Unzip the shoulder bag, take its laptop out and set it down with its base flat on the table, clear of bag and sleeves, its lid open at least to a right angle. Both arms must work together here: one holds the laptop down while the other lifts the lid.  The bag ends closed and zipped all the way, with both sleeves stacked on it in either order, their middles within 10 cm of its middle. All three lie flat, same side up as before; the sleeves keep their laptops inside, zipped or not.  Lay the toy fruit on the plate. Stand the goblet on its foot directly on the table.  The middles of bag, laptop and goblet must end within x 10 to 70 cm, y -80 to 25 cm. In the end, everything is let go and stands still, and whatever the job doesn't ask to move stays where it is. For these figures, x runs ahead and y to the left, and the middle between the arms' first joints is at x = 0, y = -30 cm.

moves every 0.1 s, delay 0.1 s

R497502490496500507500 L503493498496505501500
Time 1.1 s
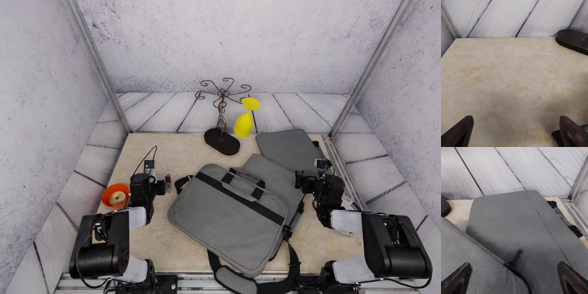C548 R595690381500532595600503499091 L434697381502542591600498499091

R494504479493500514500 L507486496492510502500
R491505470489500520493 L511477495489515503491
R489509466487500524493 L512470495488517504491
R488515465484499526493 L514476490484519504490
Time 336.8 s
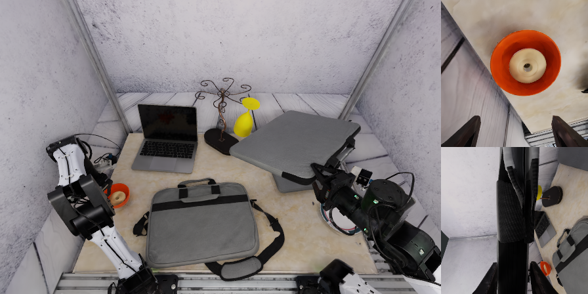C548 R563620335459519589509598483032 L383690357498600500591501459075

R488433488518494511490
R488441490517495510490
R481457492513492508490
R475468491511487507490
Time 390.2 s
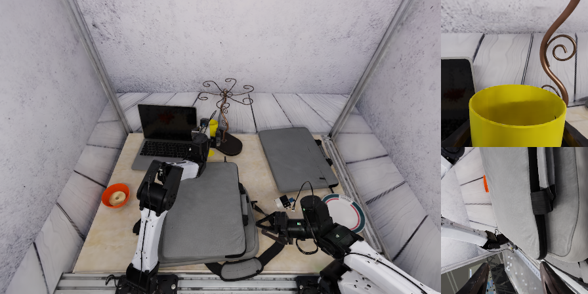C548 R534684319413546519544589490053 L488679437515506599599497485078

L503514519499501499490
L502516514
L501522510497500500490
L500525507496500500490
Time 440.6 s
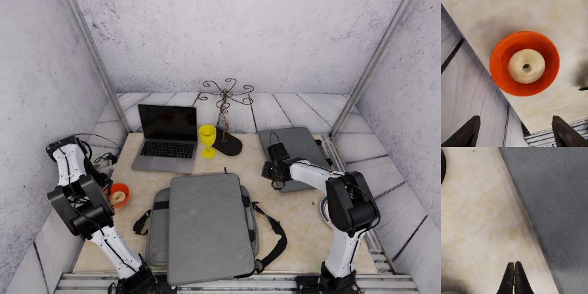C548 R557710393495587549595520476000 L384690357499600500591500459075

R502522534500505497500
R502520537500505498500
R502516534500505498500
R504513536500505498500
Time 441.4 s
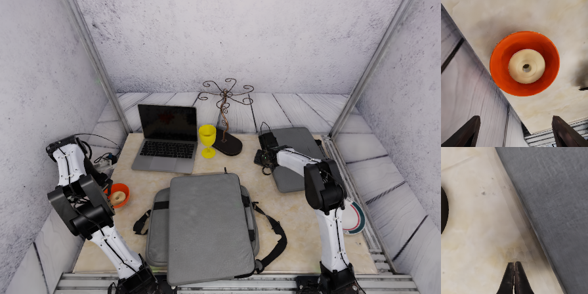C548 R553715416496585552594521473000 L384690357499600500591500459075

R522513518495507497500
R532514509495508497500
R539514499494509497500
R538512499495509497500
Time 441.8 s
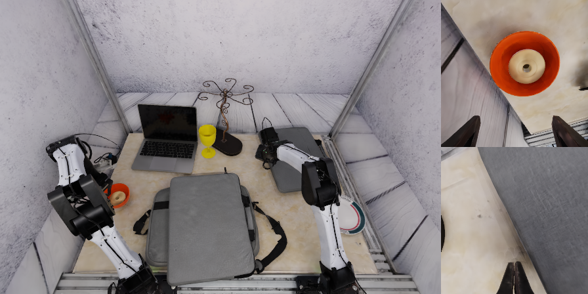C548 R557716422498586552593521469000 L384690357499600500591501459075

R532512498496507498500
R530512497496507497500
R534512497496508496500
R537512497496509495500
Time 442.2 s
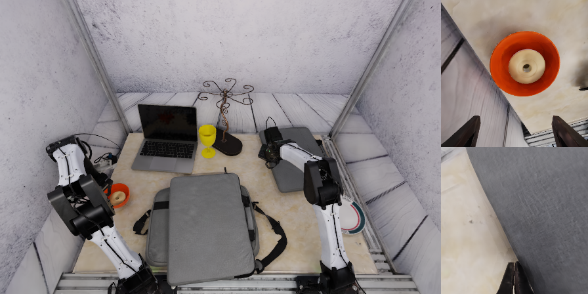C548 R560716423497586551592522468000 L384690357499600500591501459075

R539512497496510495500
R539512496496510495500
R539512495496510494500
R539512495495509494500
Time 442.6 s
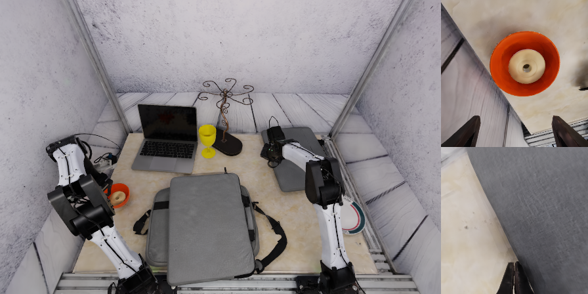C548 R563716424497586552591524466000 L384690357499600500591501459075

R538512494495509494500
R536512493495509494500
R534512493495509494500
R531512492495508494500
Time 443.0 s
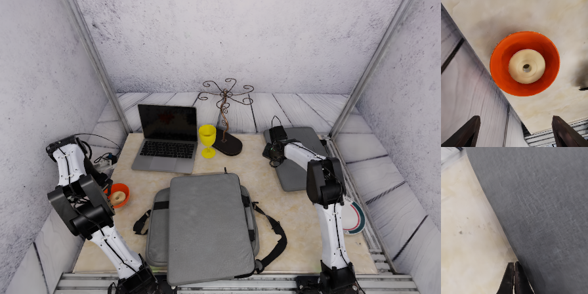C548 R565716424498586552591524465000 L384690357499600500591501459075

R530512492495508494500
R529512492495508494500
R529512492495508494500
R528512492495507494500
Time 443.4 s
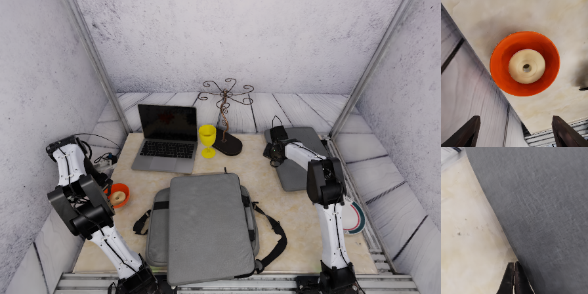C548 R567716424499586552590523464000 L384690357499600500591501459075

R523511492496506495500
R515508493497504496500
R504504496498502498500
R495500499
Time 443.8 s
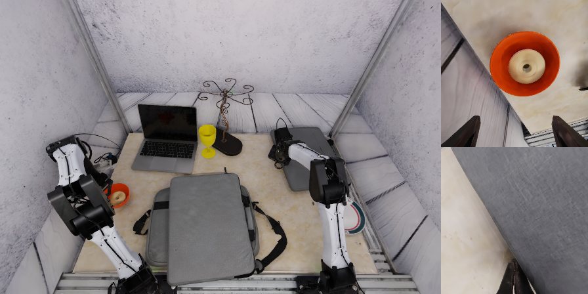C548 R575719422507588548589516457000 L384690357499600500591501459075

R492498501
R492498502
R492498502
R492498502
R492497502
R493497503
R494498503
R496497503
R496497503
R506498502501501501500
R516498500501503501500
R524498499501504501500
R531498498501506501500
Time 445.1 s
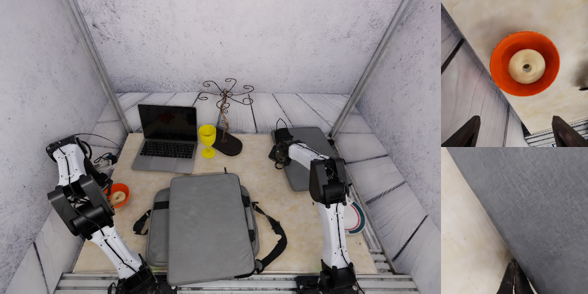C548 R575719422507588547588516456000 L384690357499600500591501459075

R540498496501508500500
R548498495500509499500
R542498495500508499500
R532498495500506498500
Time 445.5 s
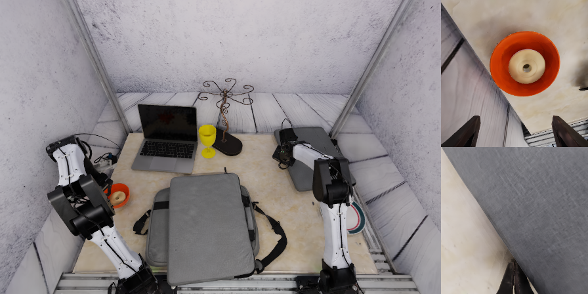C548 R582719421507588547586519452000 L384690357499600500591501459075

R521498495500504498500
R514497496500503498500
R509478493
R506458490500501498500
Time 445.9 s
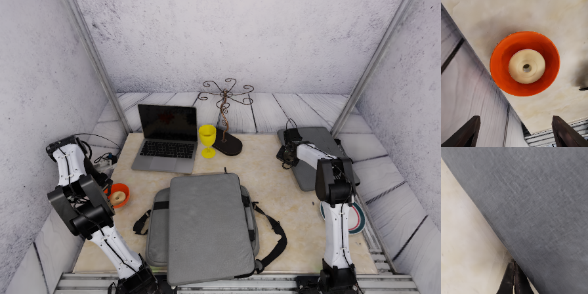C548 R585719421508588547585518451000 L384690357499600500591501459075

R506446486501498497514
R504437487503495496506
R510447486505488492506
R516463481504482488500
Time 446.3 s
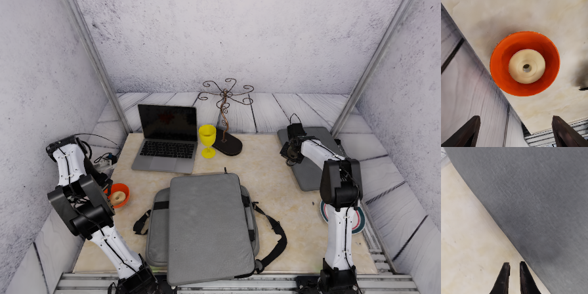C548 R587707417511588547586515451007 L384690357499600500591501459075

R522480476503478485507
R524486478503476484505
R523482483506474483508
R521476487508472483506
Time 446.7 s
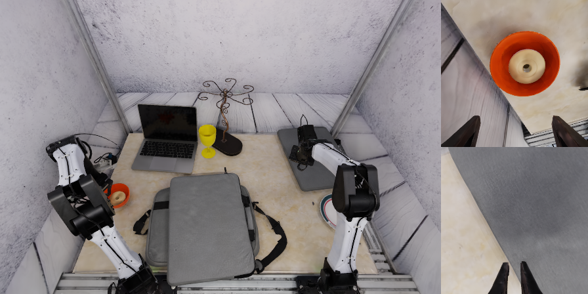C548 R595702407515587547594503465012 L384690357499600500591501459075

R520473489509471483508
R519472490510471483505
R518475489509470483508
R517477488509470484506
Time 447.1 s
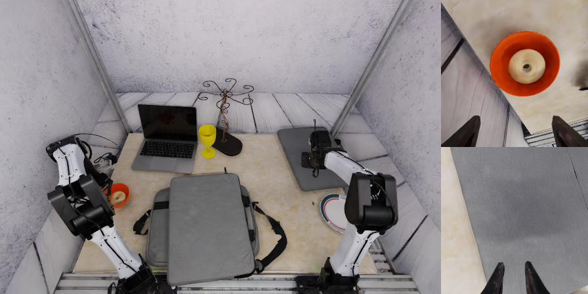C548 R605697399519583553598486486022 L384690357499600500591501459075

R516477489508469484508
R515477489509469484505
R514477489509469484508
R513478488509468484505
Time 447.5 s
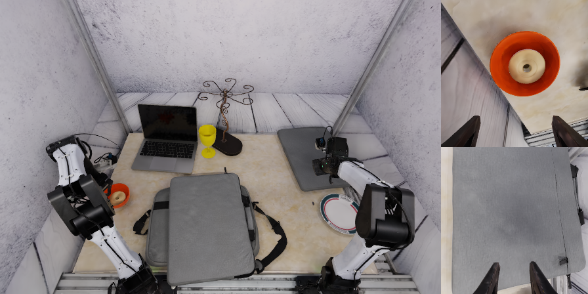C548 R615693392519579559595471508032 L384690357499600500591501459075

R514481490508468484508
R515484491508468483506
R516489492508468482512
R517493492507469481509
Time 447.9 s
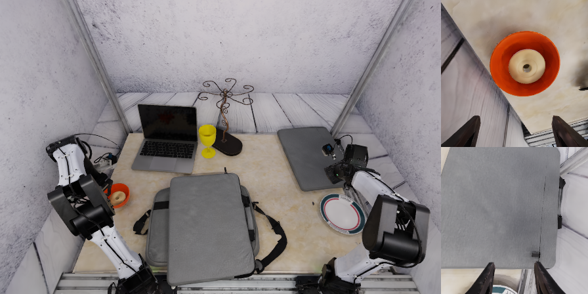C548 R624691385518575564586456527043 L384690357499600500591501459075

R519496494507469480513
R520498496508469479509
R521499497509469478513
R521501498509469478508
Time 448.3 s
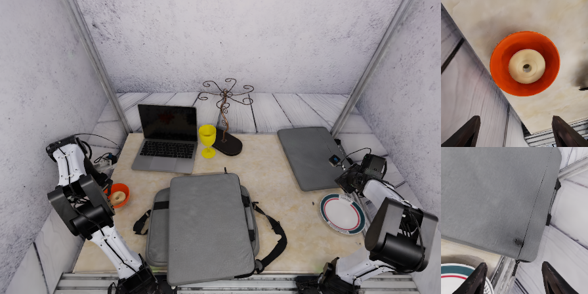C548 R635693378517572567569443544059 L384690357499600500591501459075

R522501499508469478513
R522504500508469478509
R519508499507470479513
R513508499506472482509
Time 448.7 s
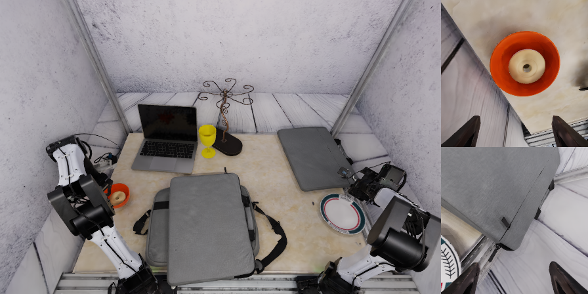C548 R647695374517567572546429554075 L384690357499600500591501459075

R508505502506475484505
R500500506506480489500
R498499506506482491508
R498499506506484493508
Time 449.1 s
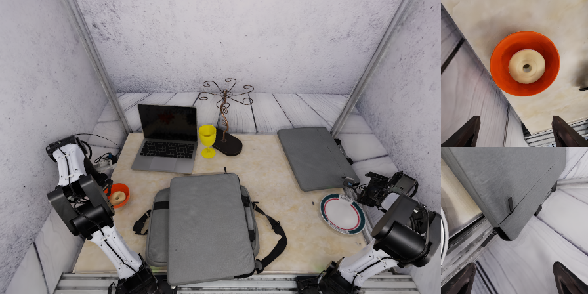C548 R653698372515564575527424559084 L384690357499600500591501459075

R500500504506485494505
R500500504505486494500
R499498506506487495500
R499497507506487495500
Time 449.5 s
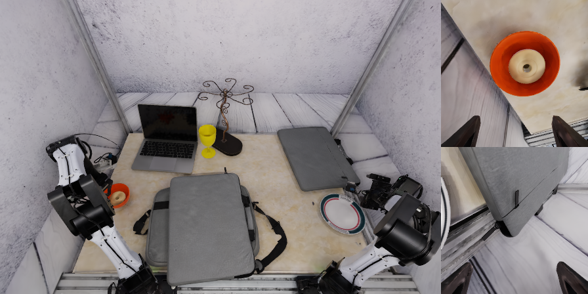C548 R656700370514563576518423561090 L384690357499600500591501459075

R500496507506488495500
R500496507506488495500
R498493509506490497500
R496492510506491498500
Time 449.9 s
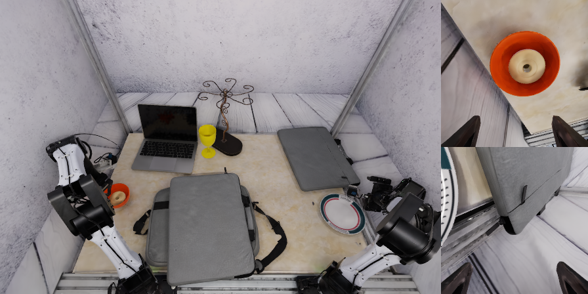C548 R657702369512563577511422562090 L384690357499600500591501459075

R495491511506492499500
R494491510506493499500
R494491510506493500500
R494492510506493500500
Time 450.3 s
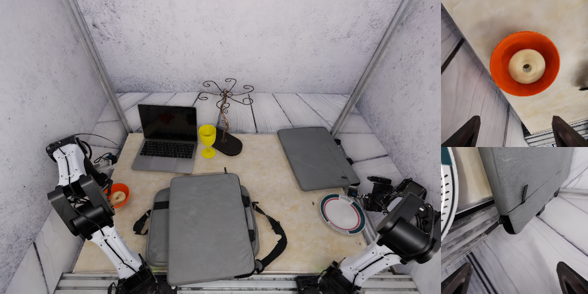C548 R657701369512562578509422561090 L384690357499600500591501459075

R495493509505494500500
R496495506503496500500
R497497504502497500500
R498499502
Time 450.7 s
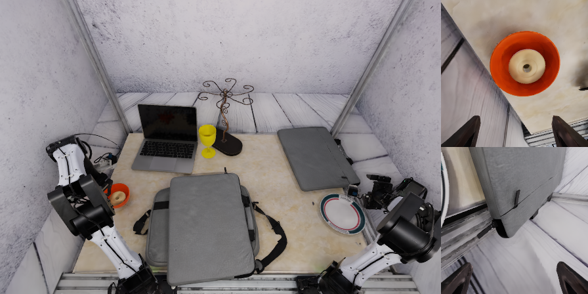C548 R657699371508559581506419558090 L384690357499600500591501459075

hold
hold
hold
hold
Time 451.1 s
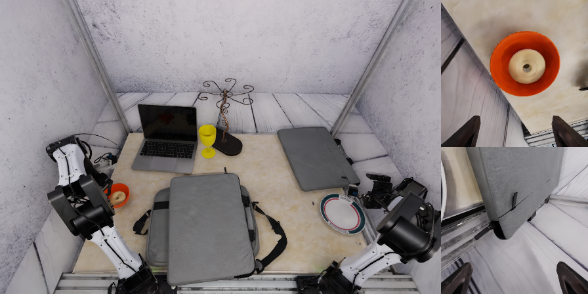C548 R656699372507558581506418558090 L384690357499600500591501459075

R500508508
R500516517
R501521522
R500522524
R503518519500503499500
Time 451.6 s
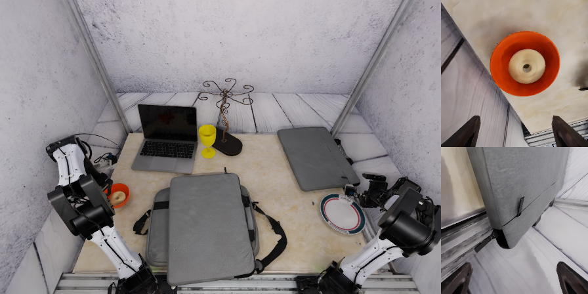C548 R656705376505559581505419559090 L384690357499600500591501459075

R505516516501504499500
R506516513501504499500
R505517513500504499500
R503513509500503499500
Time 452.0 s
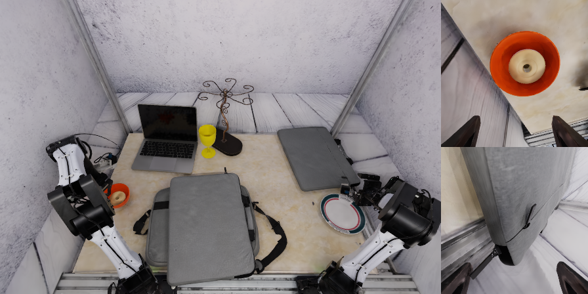C548 R657710381506558582505418557090 L384690357499600500591501459075

R499512503498503501500
R497513505497503502500
R496512510497503502500
R497509511498502502500
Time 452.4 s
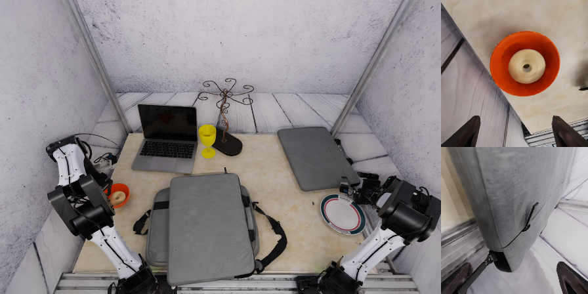C548 R657712383507556582504417556090 L384690357499600500591501459075

R498507512
R500505510499503501500
R501504511499503501500
R500504509
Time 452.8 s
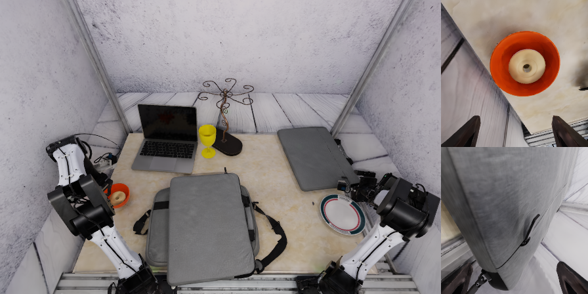C548 R657713387506557582504418557090 L384690357499600500591501459075

R500504508505499500490
R500505507511495500490
R498506505517491501472
R496505503522488501478
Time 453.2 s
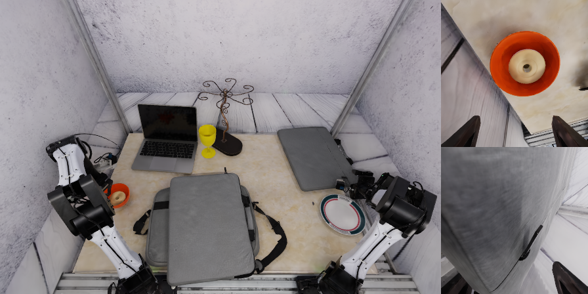C548 R656715390503552585502415552076 L384690357499600500591501459075

R497502499517492501460
R496496501512495499460
R499495499506498500460
R497498497502500503460
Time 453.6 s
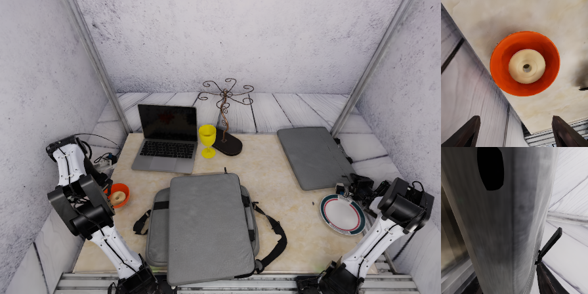C548 R656716392496537593495407537044 L384690357499600500591501459075

R496502496500500504460
R496503495499501504460
R496504496498501504460
R497505496498501504490
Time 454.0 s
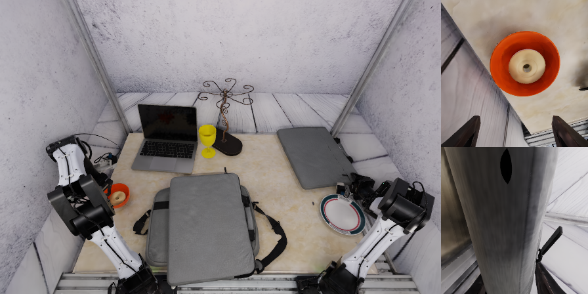C548 R656715391496535593495406535041 L384690357499600500591501459075

R497505496498501504490
R498505497498501504490
R498504497498501504490
R499504498498501503490
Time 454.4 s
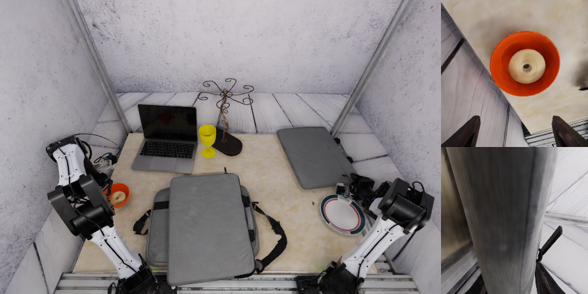C548 R656715391496535594495406535041 L384690357499600500591501459075

R499503498498501503490
R499503498498500503490
R499503498498500503490
R499503498498501503490
R499503498498501502490
R499503498498501502490
R500503498
R500503498
R500503499
R500504499
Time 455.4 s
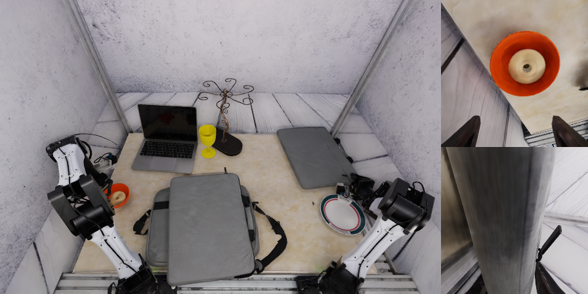C548 R656715391495535594496406535041 L384690357499600500591501459075

R500504499
R500504499
R500497499
R500491500
R500485501
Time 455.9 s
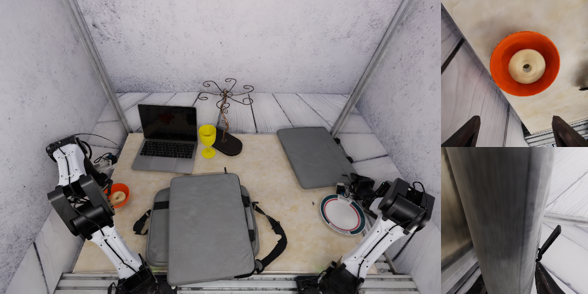C548 R655714391495536593497407536041 L384690357499600500591501459075

R501481502
R501478503
R502476504
R503473506502502498490
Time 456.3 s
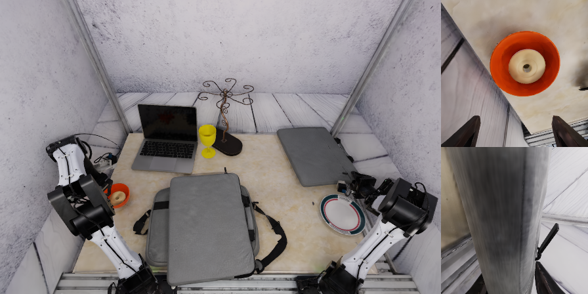C548 R654710390494538592499407538040 L384690357499600500591501459075

R505471507502503498490
R505467507504503497490
R506462507505503497490
R506456507507503496490
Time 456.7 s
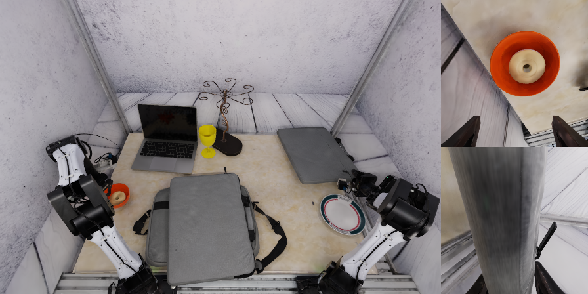C548 R653706390494540591501408540040 L384690357499600500591501459075

R506451506509503495490
R507447506511503495490
R507445505512503494490
R507443504513503493490
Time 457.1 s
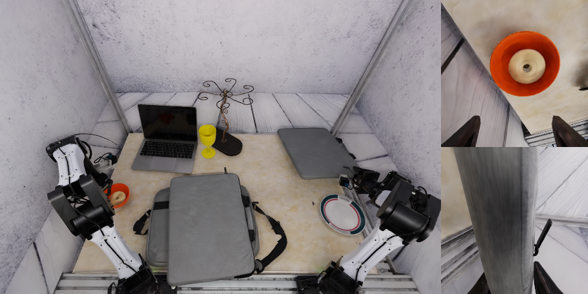C548 R651698390493539592505408540037 L384690357499600500591501459075

R507440504514503493490
R506435502515503492490
R505431500515503492490
R503427498516502491490
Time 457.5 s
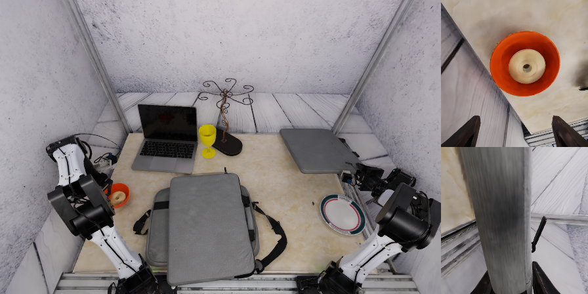C548 R649689388494537593507407537033 L384690357499600500591501459075

R503423497517502491490
R502421496518501490490
R501417495520500490490
R503422499520499489490
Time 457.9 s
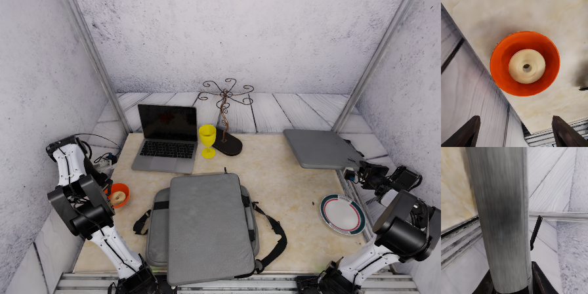C548 R648682385497537593510408537032 L384690357499600500591501459075

R501416498522498487490
R502423503522497486490
R503426506523496485490
R499416503525495484490
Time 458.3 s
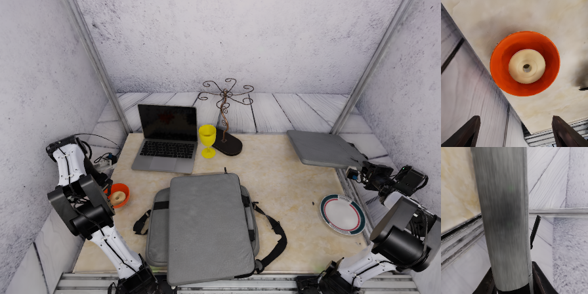C548 R647677381498538592515409538031 L384690357499600500591501459075

R499417505525495484490
R500418506525494483490
R501421510525494482490
R502424512526493481490
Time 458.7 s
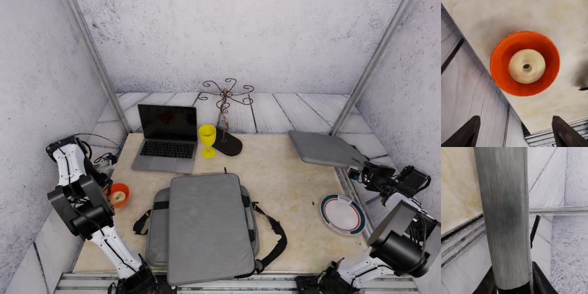C548 R646675379499539592517409538031 L384690357499600500591501459075

R502424513526493481490
R502424513526493481490
R503425513526493481490
R504428513525494481490
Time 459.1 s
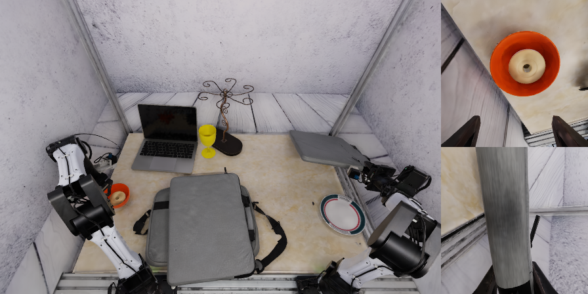C548 R645674379498537593518409537031 L384690357499600500591501459075

R500421505525494481490
R499425506524494481490
R494418499524494480490
R499425502524495479490
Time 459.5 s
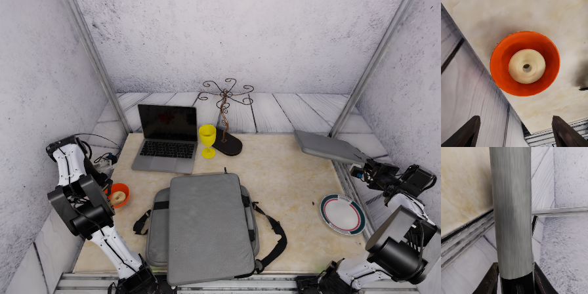C548 R644668377496535594521409535032 L384690357499600500591501459075

R496418497525495478490
R498423502525494476490
R499427506525494475490
R495420502527493475490
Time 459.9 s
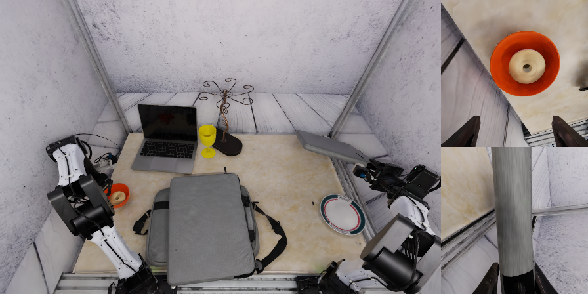C548 R642664373497535594523409534032 L384690357499600500591501459075

R497424504526493475490
R497427505526492475490
R493418501527492474490
R494423504526491474490
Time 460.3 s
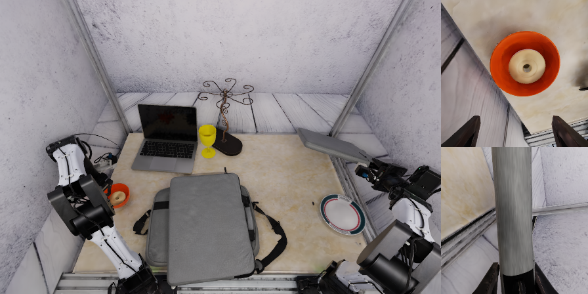C548 R642660371498533594525409532032 L384690357499600500591501459075

R494426505525491474490
R491418501527491473490
R492422503526491474490
R492424505526491473490
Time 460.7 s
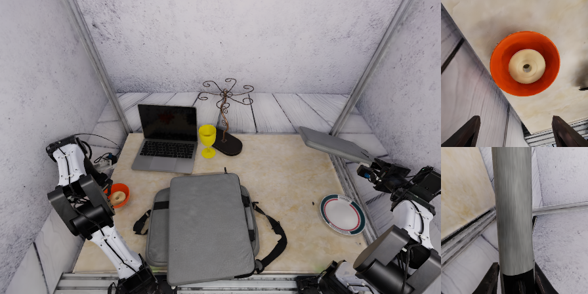C548 R640656367499532595525408531032 L384690357499600500591501459075

R494428509525490473490
R495433512524490473490
R496435512524490474490
R497435512524491473490
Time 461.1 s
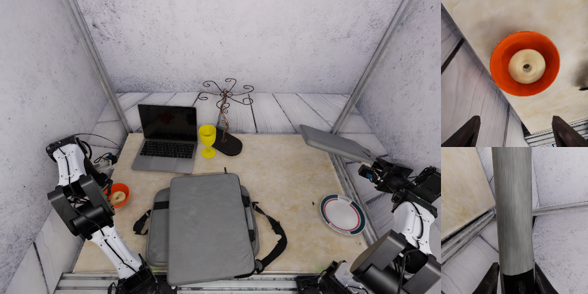C548 R640654367499531595525408530032 L384690357499600500591501459075

R498437512524491473490
R499441511523492474490
R502448509521495476490
R505455508519497478490
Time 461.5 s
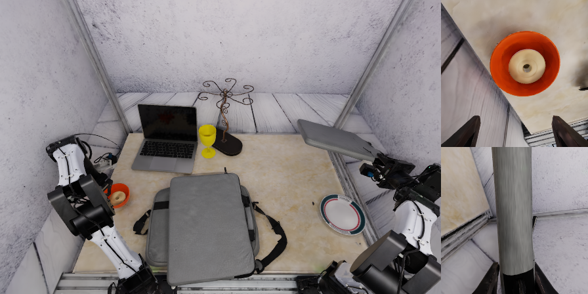C548 R638648368494525597519405526032 L384690357499600500591501459075

R507462507517500481490
R510467506515502483490
R511471505513504485490
R511475504511504487490
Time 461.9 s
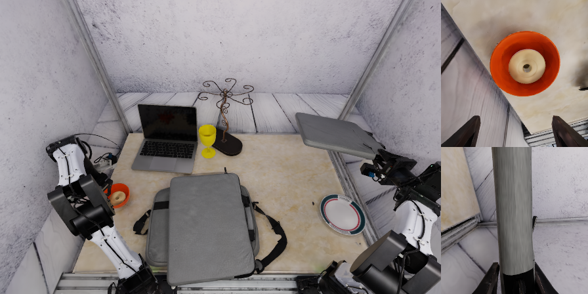C548 R637643369491518598510402519032 L384690357499600500591501459075

R510479504509504489490
R509483503508504491490
R508485503507504492490
R508488502506504493490
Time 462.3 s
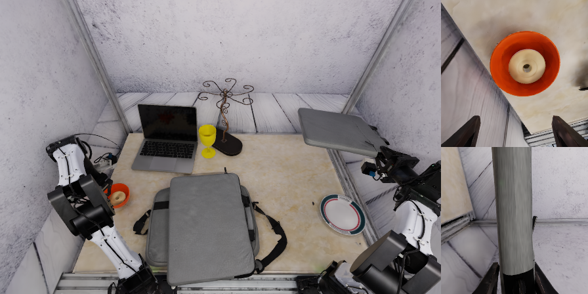C548 R638640369492514599506401515032 L384690357499600500591501459075

R507491502504504495490
R506494501503504496490
R505495501502503497490
R503495501503502497490
